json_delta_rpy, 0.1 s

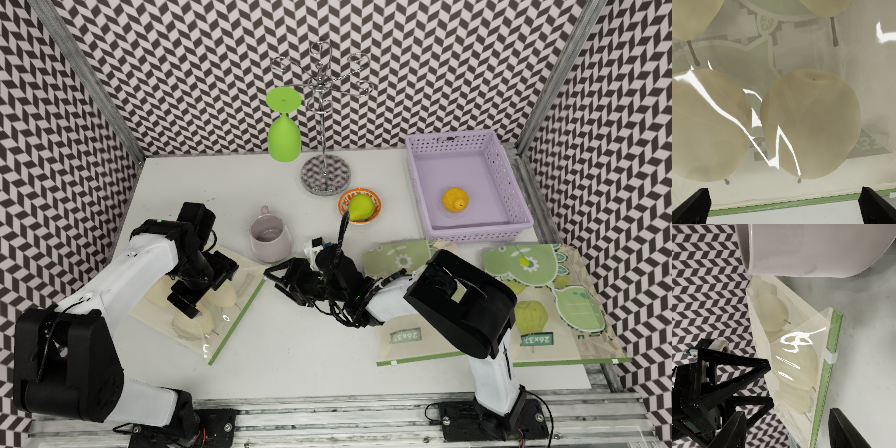R 283 129 87, 30 90 -32, -15 -29 -95, 49. L 254 262 85, 1 -2 -100, 81 -58 3, 92. Camera -88 -14 861, 55 0 -83, -2 -100 -2

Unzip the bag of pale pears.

{"right": {"position": {"x": 3.3, "y": -0.6, "z": -13.7}, "rotation": {"roll": -0.1, "pitch": 0.1, "yaw": 0.0}, "grip": 0.44}}
